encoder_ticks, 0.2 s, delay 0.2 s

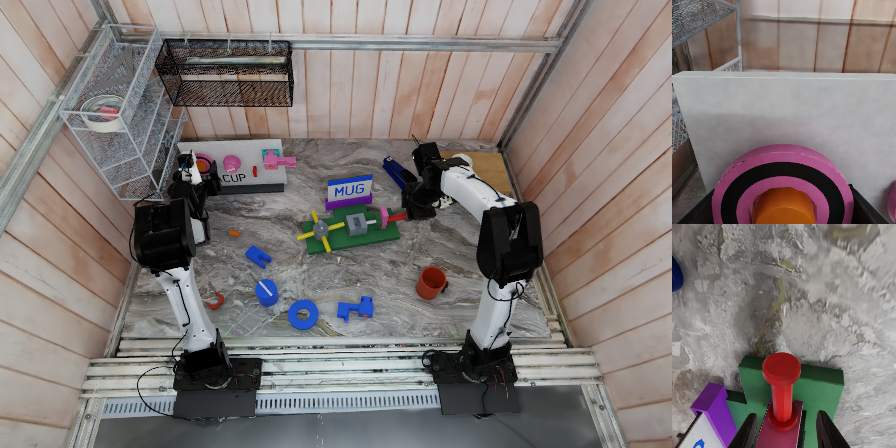R joints 13 112 88 -51 -9 92, 409 -186 83, 19 20 -96, -96 -18 -23, 38. L joints 14 125 57 67 12 -1, 549 405 127, 100 3 -2, 3 -100 1, 73. Camera -180 50 950, 54 -3 -84, -3 -100 2
2193,3325,3048,1467,1948,3096,38,2212,3465,2693,2810,2187,2034,73

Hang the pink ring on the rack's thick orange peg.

2193,3325,3048,1467,1948,3096,39,2212,3466,2694,2810,2187,2034,85
